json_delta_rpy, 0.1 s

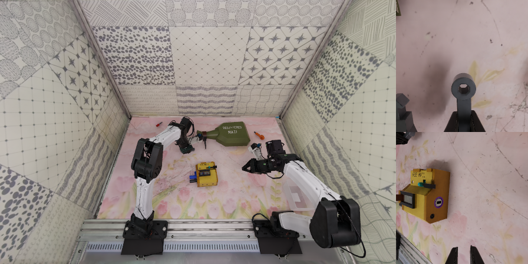R 249 -184 126, 24 60 -76, 17 -80 -58, 14. L 405 120 51, 10 -20 -98, -90 -44 0, 12. Camera -128 62 882, 63 0 -77, 0 -100 0

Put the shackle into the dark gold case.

{"right": {"grip": 0.14}, "left": {"position": {"x": -7.3, "y": -0.4, "z": 1.0}, "rotation": {"roll": 0.0, "pitch": 0.1, "yaw": -4.0}, "grip": 0.00}}
